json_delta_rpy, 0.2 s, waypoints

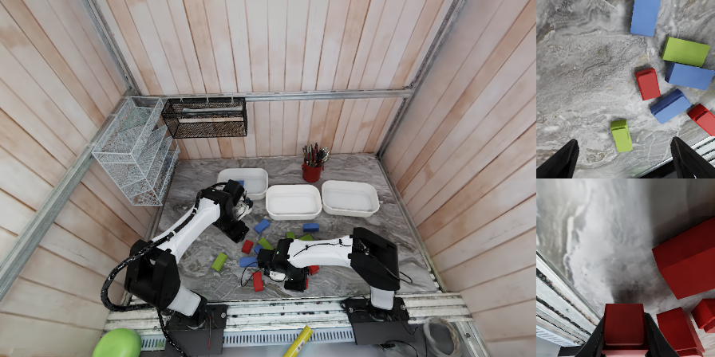R 93 -57 32, -6 -26 -96, 97 -25 0, 31. L 253 182 127, 6 -5 -100, -65 -76 0, 82. Camera -121 48 897, 63 0 -78, -3 -100 -2

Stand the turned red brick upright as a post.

{"right": {"position": {"x": 7.6, "y": -3.8, "z": 39.1}, "rotation": {"roll": 9.6, "pitch": -2.6, "yaw": -1.0}, "grip": 0.00}, "left": {"position": {"x": -0.1, "y": -0.1, "z": 0.1}, "grip": 0.88}}
